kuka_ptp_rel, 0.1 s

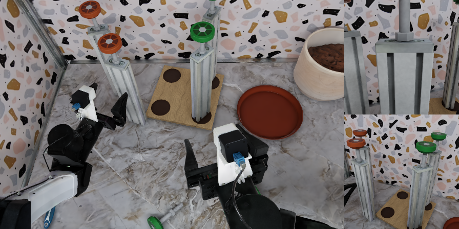R joints 74 65 67 -13 55 8, 217 -36 406, 94 32 -11, 32 -95 2, 86. L joints -4 87 31 63 16 -2, 424 233 256, 93 -33 13, -33 -94 1, 92. Camera 0 -10 853, 51 10 -85, 6 -100 -8

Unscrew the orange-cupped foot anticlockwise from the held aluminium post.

R: GRIP(87.5)
L: PTP_REL {A1 -0.44, A2 2.20, A3 1.72, A4 0.44, A5 -0.34, A6 0.24}
L: GRIP(93.0)
